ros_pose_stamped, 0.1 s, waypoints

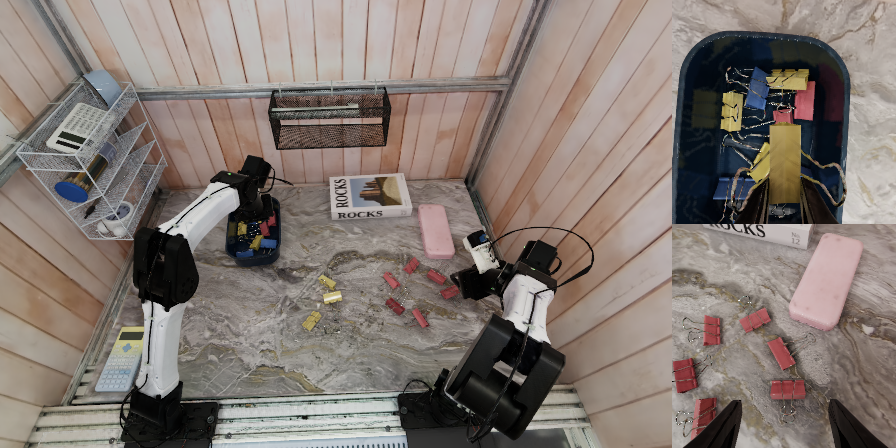R 279 -402 130, 65 26 -71, 34 -94 -3, 62. L 512 149 114, 43 6 -90, 16 -99 1, 20. Camera -142 -72 857, 64 -1 -77, -4 -100 -2
right_pose: {position: {x: 0.2791, y: -0.4021, z: 0.1304}, orientation: {x: -0.912, y: -0.155, z: -0.371, w: 0.079}}
right_gripper: {position: 0.0621}
left_pose: {position: {x: 0.5119, y: 0.1487, z: 0.1142}, orientation: {x: -0.972, y: -0.081, z: -0.220, w: 0.012}}
left_gripper: {position: 0.0201}

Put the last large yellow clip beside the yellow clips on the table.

right_pose: {position: {x: 0.2802, y: -0.4035, z: 0.1344}, orientation: {x: -0.911, y: -0.160, z: -0.374, w: 0.072}}
right_gripper: {position: 0.0620}
left_pose: {position: {x: 0.5116, y: 0.1480, z: 0.1247}, orientation: {x: -0.969, y: -0.081, z: -0.231, w: 0.007}}
left_gripper: {position: 0.0056}
